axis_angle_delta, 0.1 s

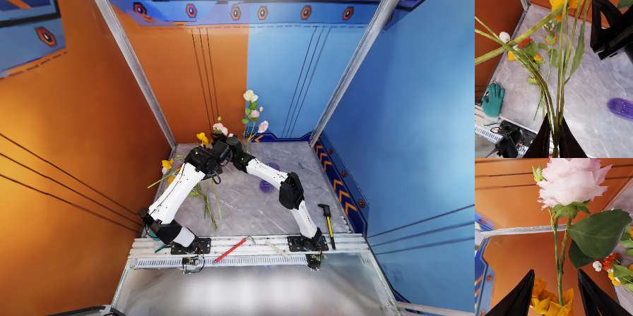R 469 189 322, 73 68 -4, -7 2 -100, 64. L 268 192 300, 48 20 -85, 37 -93 -1, 11. Camera -133 59 878, 64 -1 -77, -2 -100 -1

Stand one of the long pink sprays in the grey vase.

right position: 0.7 0.8 -0.3; rotation: 0.52 -0.16 -0.84 0.3; gripper: 6.2
left position: 0.0 0.0 0.0; gripper: 0.0
